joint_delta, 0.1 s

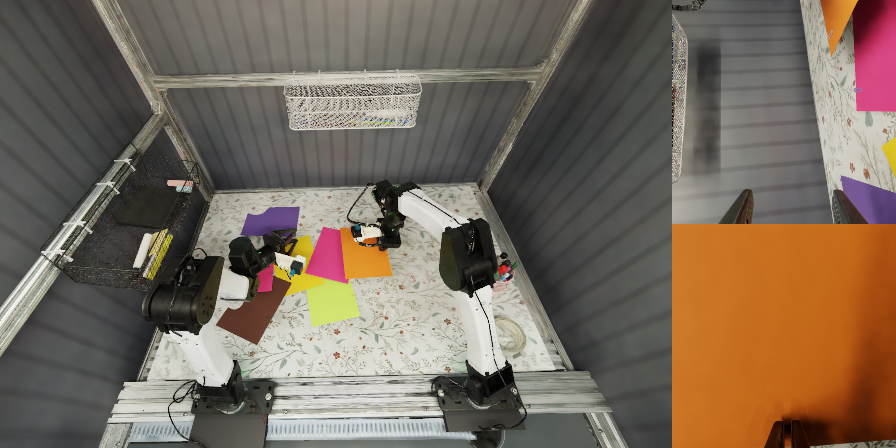R joints 21 132 113 -70 -8 -67, 410 -114 64, -4 14 -99, 100 -2 -5, 7. L joints -3 107 34 64 38 96, 422 175 123, 73 -66 -15, -12 9 -99, 47. Camera -79 23 821, 62 2 -79, -1 -100 -3

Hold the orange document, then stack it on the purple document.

R519375364537506539495 L495505477527585506503
